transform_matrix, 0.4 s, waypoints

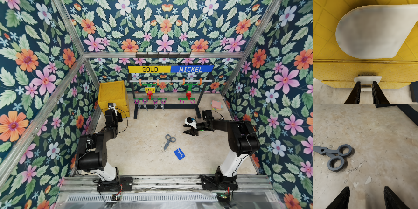R 332 -146 53, 15 83 -54, 98 -19 -2, 52. L 436 362 115, 88 17 -45, 20 -98 0, 16. Camera -117 68 886, 63 -1 -77, -1 -100 0
right matrix: 0.116 0.983 0.146 0.332 0.523 -0.185 0.832 -0.146 0.845 -0.020 -0.535 0.053; gripper: 0.052
left matrix: 0.440 0.196 0.876 0.436 0.089 -0.981 0.175 0.362 0.893 0.001 -0.449 0.115; gripper: 0.016

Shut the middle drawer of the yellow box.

right matrix: 0.116 0.983 0.146 0.333 0.523 -0.185 0.832 -0.146 0.844 -0.020 -0.535 0.054; gripper: 0.053
left matrix: 0.430 0.199 0.881 0.437 0.087 -0.980 0.179 0.363 0.899 -0.001 -0.438 0.115
